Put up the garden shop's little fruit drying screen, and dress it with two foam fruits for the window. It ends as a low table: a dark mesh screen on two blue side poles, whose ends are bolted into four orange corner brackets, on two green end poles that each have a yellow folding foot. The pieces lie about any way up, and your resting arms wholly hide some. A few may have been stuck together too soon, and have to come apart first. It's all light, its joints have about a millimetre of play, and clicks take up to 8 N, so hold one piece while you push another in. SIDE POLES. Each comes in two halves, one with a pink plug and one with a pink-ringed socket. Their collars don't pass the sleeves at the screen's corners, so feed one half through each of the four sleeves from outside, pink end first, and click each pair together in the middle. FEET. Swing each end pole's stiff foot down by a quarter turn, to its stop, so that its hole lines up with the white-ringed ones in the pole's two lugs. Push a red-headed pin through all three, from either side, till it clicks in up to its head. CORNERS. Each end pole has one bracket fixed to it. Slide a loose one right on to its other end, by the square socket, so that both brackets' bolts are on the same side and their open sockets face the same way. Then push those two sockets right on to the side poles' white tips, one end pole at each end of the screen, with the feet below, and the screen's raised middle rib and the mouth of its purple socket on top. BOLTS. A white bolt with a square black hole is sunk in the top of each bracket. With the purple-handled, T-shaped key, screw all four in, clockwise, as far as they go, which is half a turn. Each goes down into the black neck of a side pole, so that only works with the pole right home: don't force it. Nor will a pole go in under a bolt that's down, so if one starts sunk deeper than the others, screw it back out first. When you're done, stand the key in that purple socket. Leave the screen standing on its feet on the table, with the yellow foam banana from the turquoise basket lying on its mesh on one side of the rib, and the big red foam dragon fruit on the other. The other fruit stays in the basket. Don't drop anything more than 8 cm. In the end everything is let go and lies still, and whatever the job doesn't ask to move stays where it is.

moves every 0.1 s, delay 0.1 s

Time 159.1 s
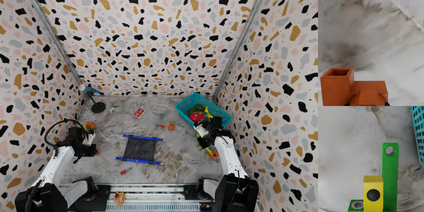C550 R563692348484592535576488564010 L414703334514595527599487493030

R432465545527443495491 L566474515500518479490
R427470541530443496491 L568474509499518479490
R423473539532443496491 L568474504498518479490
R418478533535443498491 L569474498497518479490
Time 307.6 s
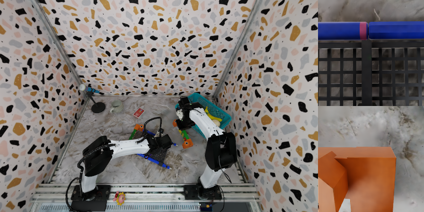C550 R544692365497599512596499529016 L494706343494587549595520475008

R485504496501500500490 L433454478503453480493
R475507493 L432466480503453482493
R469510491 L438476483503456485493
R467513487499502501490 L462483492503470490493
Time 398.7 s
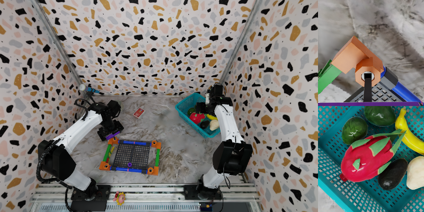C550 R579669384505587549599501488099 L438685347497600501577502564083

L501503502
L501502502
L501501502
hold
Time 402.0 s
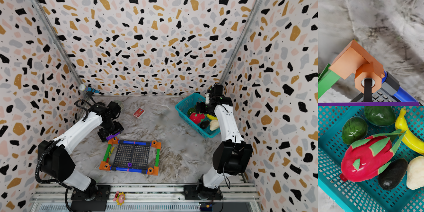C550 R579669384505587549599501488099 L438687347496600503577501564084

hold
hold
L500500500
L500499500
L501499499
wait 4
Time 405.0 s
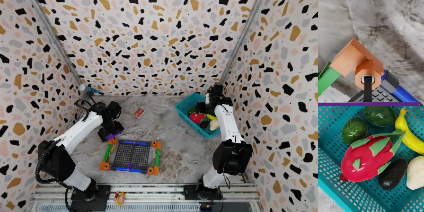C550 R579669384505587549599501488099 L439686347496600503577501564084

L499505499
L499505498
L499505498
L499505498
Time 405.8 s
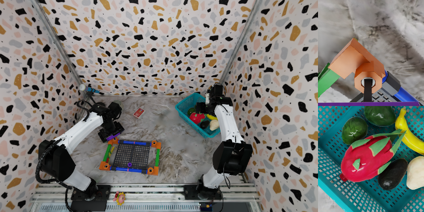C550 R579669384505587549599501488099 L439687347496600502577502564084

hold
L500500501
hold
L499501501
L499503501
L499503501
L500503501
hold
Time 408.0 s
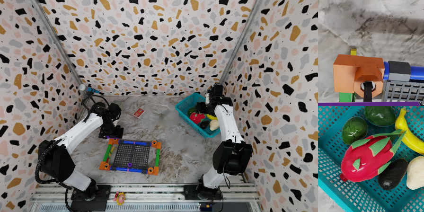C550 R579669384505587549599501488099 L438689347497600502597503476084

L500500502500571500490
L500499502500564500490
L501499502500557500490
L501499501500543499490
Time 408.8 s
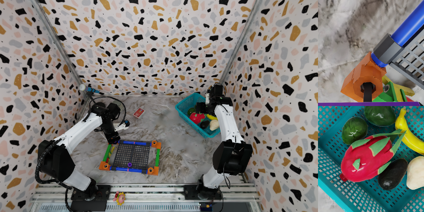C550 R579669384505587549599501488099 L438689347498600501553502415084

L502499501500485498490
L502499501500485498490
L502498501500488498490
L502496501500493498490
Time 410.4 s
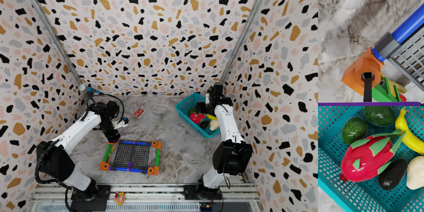C550 R579669384505587549599501488099 L438684347500600502563502422084

L502496502
hold
hold
hold
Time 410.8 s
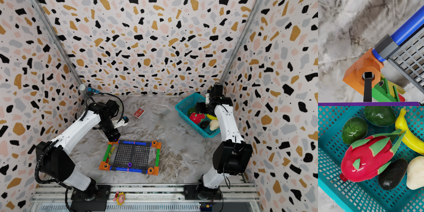C550 R579669384505587549599501488099 L439684347500600502563501423084

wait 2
L500501501501482500490
L500501500501464500490
L500501500501445500490
L500500499501433500490
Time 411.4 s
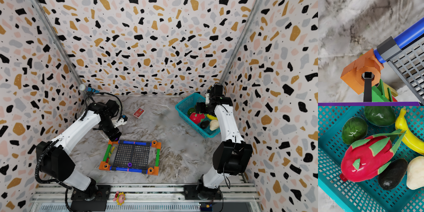C550 R579669384505587549599501488099 L439684347500600502581501442084

L500501499501426500490
L500501499501422500490
L500501499501423501490
L500500499501425501490
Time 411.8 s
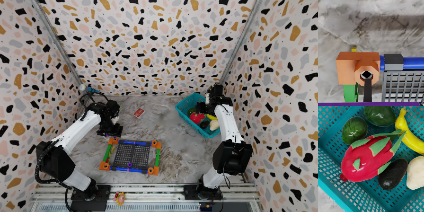C550 R579669384505587549599501488099 L439684347500600502599500511084

L500503500501440502490
L498506500501454503490
L497509499501471503490
L497511499501484503490
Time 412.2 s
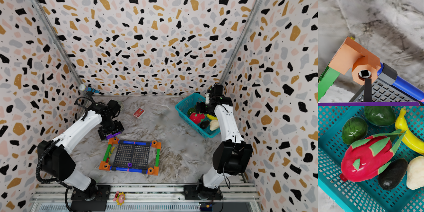C550 R579669384505587549599501488099 L440684347499600502580500560084

L497510498500492504490
L496509497500497504490
L496507497500499504490
L496507497500500504490
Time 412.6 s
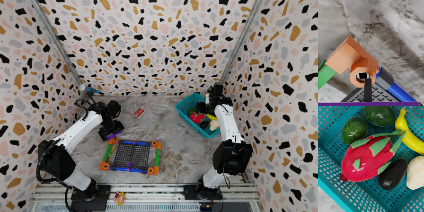C550 R579669384505587549599501488099 L440685348499600503577499564084

L495506497499501504490
L495506496499501504490
L496505497499501503490
L497504498
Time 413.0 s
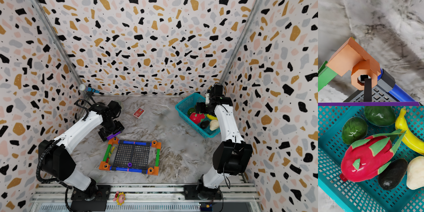C550 R579669384505587549599501488099 L439686347497600502577501564084

hold
hold
hold
hold
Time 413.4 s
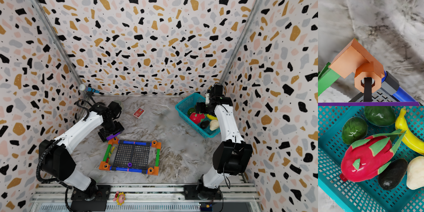C550 R579669384505587549599501488099 L439687347496600502577502564084

L500500499
L501501499
L501502499
L501503499
L500502500
hold
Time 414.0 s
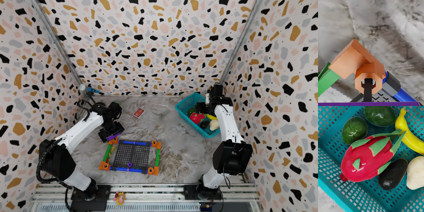C550 R579669384505587549599501488099 L439688347496600501577503564084

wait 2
L500500501
L499501502501501500490
L499502502
L499502502
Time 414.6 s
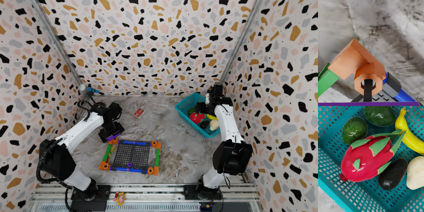C550 R579669384505587549599501488099 L439688347496600501577503563084

L499502502
L499502502
hold
hold
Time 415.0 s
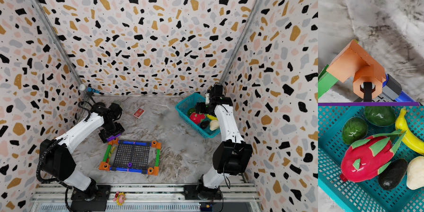C550 R579669384505587549599501488099 L439689347496600501578503563084

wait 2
L499500501500508500490
L500500501500515500490
L500500500500530501490
L500500500500541501490
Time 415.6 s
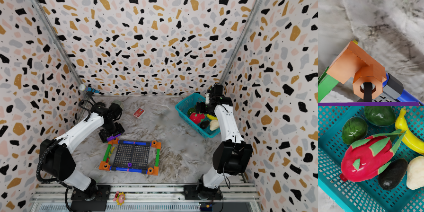C550 R579669384505587549599501488099 L439690347496600501587503549084

L500500501500549501490
L499500501500554501490
L500500501499557501490
L500500501500558500490
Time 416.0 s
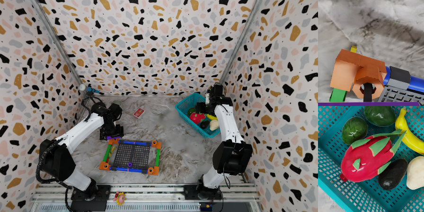C550 R579669384505587549599501488099 L439690346496600501600504508084

L500500501500559500490
L500500501500559500490
L500500501499559500490
L501500501499559500490
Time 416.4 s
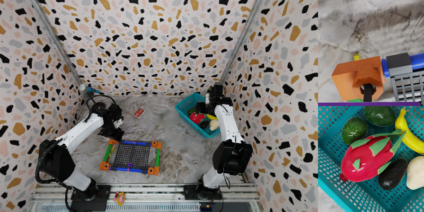C550 R579669384505587549599501488099 L439690346497600502586504448084

L501500501499555499490
L501500501499551499490
L502499501499540499490
L502499500499530498490
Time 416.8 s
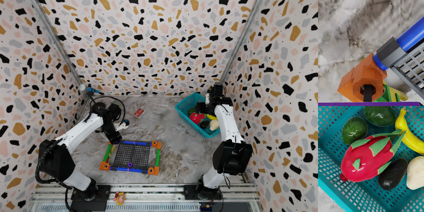C550 R579669384505587549599501488099 L438690347497600502554503416084

L502499500499519498490
L502499500500511498490
L502499500500496498490
L502499500500484498490
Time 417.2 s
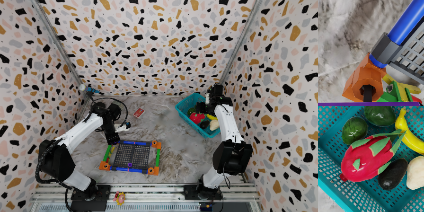C550 R579669384505587549599501488099 L438690347497600502548503412084

L502499500500484498490
L502498500500488498490
L503495500500493498490
L503493500500495497490
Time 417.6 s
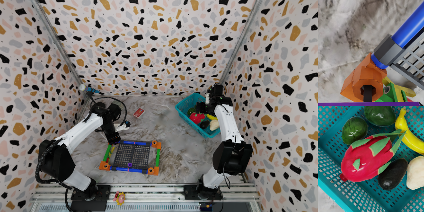C550 R579669384505587549599501488099 L438690347497600502555503417084

L503488500500496497490
L504483501501497497490
L504479501501497498490
L503478501501497498490
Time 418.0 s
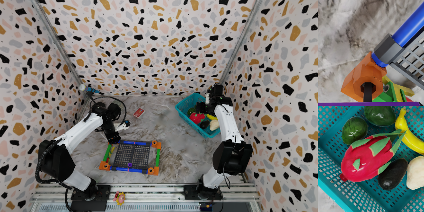C550 R579669384505587549599501488099 L438688347497600502556503417084

L503483501501497498490
L503488500500497498490
L503492499500498498490
L503492501500498497490
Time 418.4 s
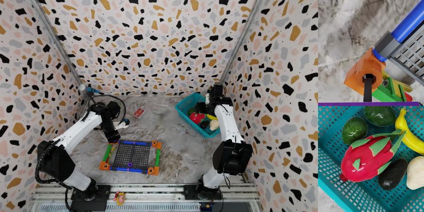C550 R579669384505587549599501488099 L438686346497600502556503417084

L503493502501498497490
L504493502501498497490
L504494502501498498490
L503496501
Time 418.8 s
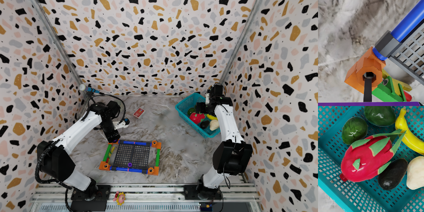C550 R579669384505587549599501488099 L438684347498600503557504418084

L502498500
hold
hold
hold
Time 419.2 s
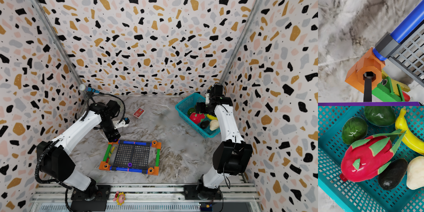C550 R579669384505587549599501488099 L439684347498600503558503419084

hold
hold
R499505503498506504500 L505496497500502500490
R498509507496512509500 L510491494501505500490
R498517511493521515500 L516492489500509500490
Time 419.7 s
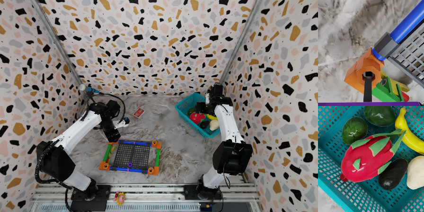C550 R580669385505588548599503484099 L439683347499600503557503418084

R497523514490527520500 L521494483500512499490
R494528512488532523500 L528497472500517499490
R492529510487534524500 L533498464500521499490
R491529508486536523500 L538503449499528499490
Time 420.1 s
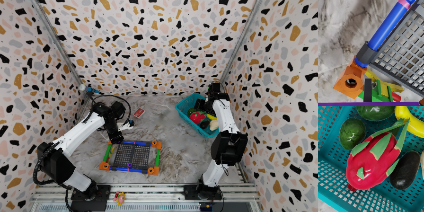C550 R579676390501592538589517457099 L449681341500600504544504410084

R491529507485538523500 L539508439497533500490
R492529505485537521500 L535512433497535500490
R492529502485535519500 L530513432497535500490
R492525499486530515500 L518519447498528500490
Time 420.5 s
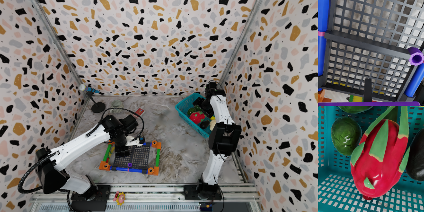C550 R577685394494596527561524425099 L463683317501600501504500400084

R492521498487526513500 L511524463499521499490
R494514496490517509500 L504521483500511499490
R496510495493510506500 L503513494500506499490
R497506494495505504500 L503506499501504499490
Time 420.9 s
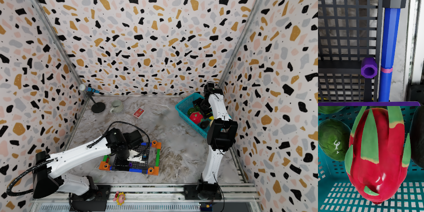C550 R577689395492597522547523415099 L465687311501600499494499400084

R498505495496503502500 L502504499501503499490
R498505495496502502500 L500504498500503500490
R497505495496501502500 L500504498500503500490
R498505496496501501500 L499504498
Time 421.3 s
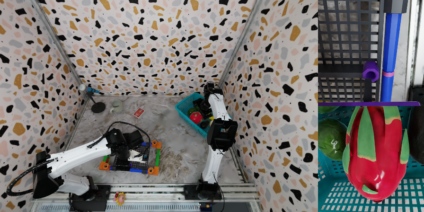C550 R576689394491597520544522413099 L465688311502600500492500400084

R499505498 L499503498
R500503499 L499502499
hold
hold
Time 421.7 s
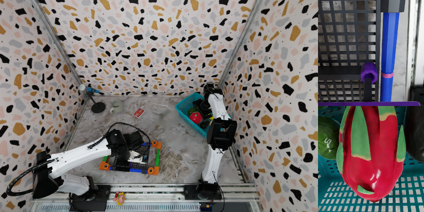C550 R576690393490598518543520412099 L465689311502600499491500400084

hold
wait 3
R503511507493499497500 L500501499
R507521513486499493500 L499502499
R505532511487499494500 L499503499
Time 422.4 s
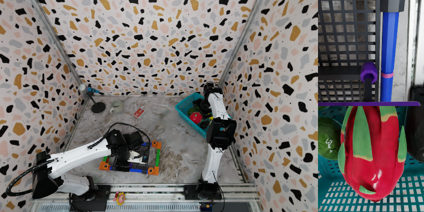C550 R577690398492598516544518412099 L465689311502600499491500400084

R501539497488499496500 L500503500
R499525486492500497500 L501502500
R500517492497500497500 L501502500
R501514499 L501502500
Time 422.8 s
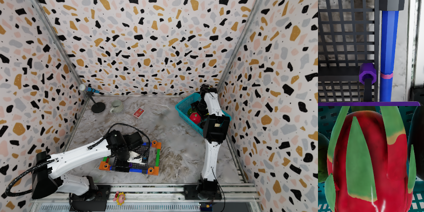C550 R577702397494600505545507411099 L465690310502600499491500400084

R500510501
R500507503503499498500 L501501500
R499506502503499498500
R499505501 L500502500
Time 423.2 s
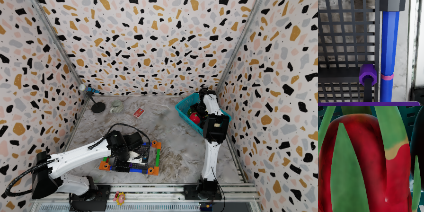C550 R577708397494600505545507411099 L465690310502600499491500400084

R499503501
R499501502 L500502500
R499502501
R499505499 L501502500
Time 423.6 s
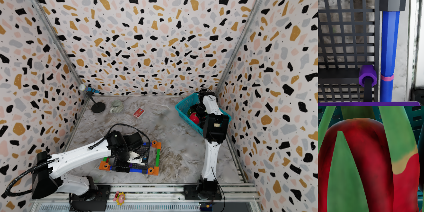C550 R577710398495600506545508411099 L465691310502600499491500400084

R499503498
hold
R499497499
R499497498
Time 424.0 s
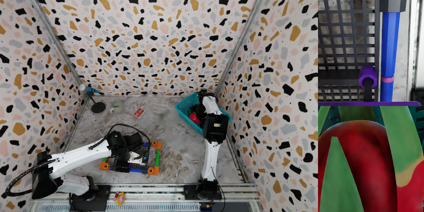C550 R577712398495600506545507411099 L465691310502600499491500400084

R499495498
R499493500
R500492501
R501492501
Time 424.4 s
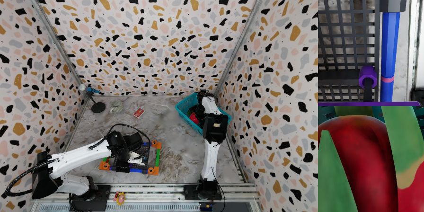C550 R577711398496600506545507411099 L465691310502600499491500400084

R501495500
hold
hold
R500502499
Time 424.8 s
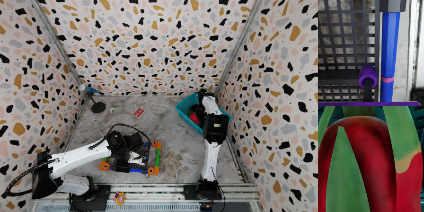C550 R577710398496600507545508411099 L465691310502600500491500400084

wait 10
R500501500499500500495 L500501500500500500506
R500502500499500500495 L500502501
R500501500499500500491 L500504501
R500501500499500500491 L500504501
R500501501500500500491 L500505501
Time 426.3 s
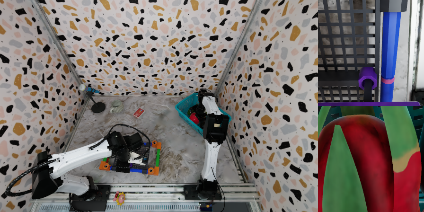C550 R577710397496600507545508411087 L465692310502600499491500400084

R500501502500500500491 L500505501
R500501502500500500491 L500505501
R500501501500500500491 L500504501
R500503500500500500491 L500502501
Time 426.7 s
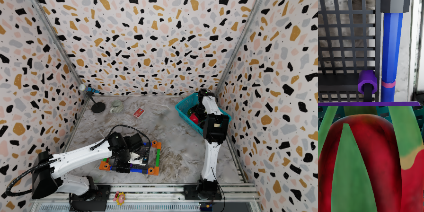C550 R577709398496600507545508411074 L465694310502600500491500400084

R500503500499500500491
R500503500499500500491
R500503500500500500491
R500502500500500500495
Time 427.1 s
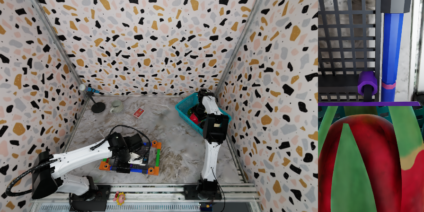C550 R577710398496600506545508411071 L465694310502600500491500400084

R500501500500500500495
R500502500500500500495
R500502500500500500506
hold
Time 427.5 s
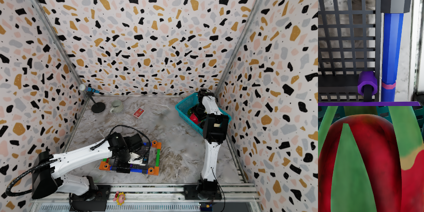C550 R577710398496600506545508411071 L465694310502600500491500400084

hold
hold
hold
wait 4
L501499500500500500514
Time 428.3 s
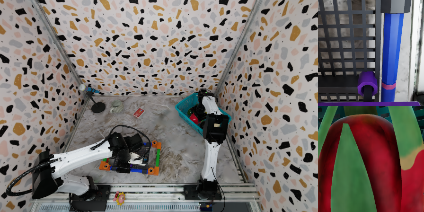C550 R577710398496600507545508411071 L465694310502600499491500400084

L501499500500500500514
L501499500500500500510
hold
hold
